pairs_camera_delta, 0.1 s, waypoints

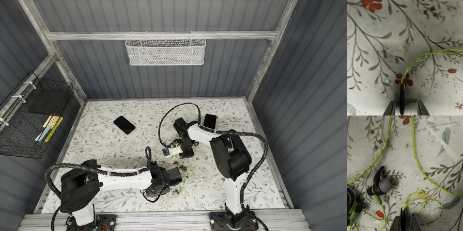R 47 218 937, -14 67 73, -26 -74 62, 12. L -73 354 830, -3 50 87, 97 -17 14, 24. Camera 882, -1 -64 -77

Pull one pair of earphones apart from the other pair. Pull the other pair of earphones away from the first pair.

R: position x=+1 y=+5 z=+4 rotation rx=-0.3 ry=+0.8 rz=+0.5 grip=-3 | L: position x=-5 y=+0 z=+6 rotation rx=+0.3 ry=-0.3 rz=+0.1 grip=-4
